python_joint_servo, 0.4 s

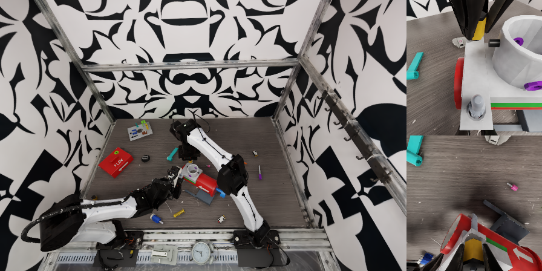R joints 43 130 134 -92 1 38, 324 -8 152, 3 2 -100, 7 -100 -2, 19. L joints -57 75 27 18 -22 -13, 245 40 101, 74 -45 -51, -52 -86 1, 10. Camera -133 -87 921, 62 1 -78, 0 -100 -2
right.servo_j([0.742, 2.264, 2.337, -1.605, 0.011, 0.670])
right.gripper.move(0.019)
left.servo_j([-0.994, 1.317, 0.469, 0.311, -0.377, -0.231])
left.gripper.move(0.010)

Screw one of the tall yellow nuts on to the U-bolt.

right.servo_j([0.738, 2.252, 2.322, -1.589, 0.000, 1.702])
right.gripper.move(0.015)
left.servo_j([-0.994, 1.317, 0.469, 0.309, -0.379, -0.224])
left.gripper.move(0.000)
